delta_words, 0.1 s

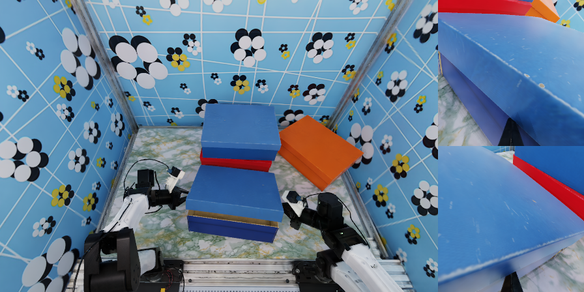R 233 752 318, -72 44 54, 58 -7 81, 0. L -116 753 363, 85 44 29, 52 -55 -66, 0. Camera 885, 0 77 63, 100 0 0

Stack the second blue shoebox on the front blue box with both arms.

R left 14 up 9 near 11 tipaway 5 ccw 6 tipleft 4 L right 15 up 1 near 8 tipaway 1 cw 4 tipright 5
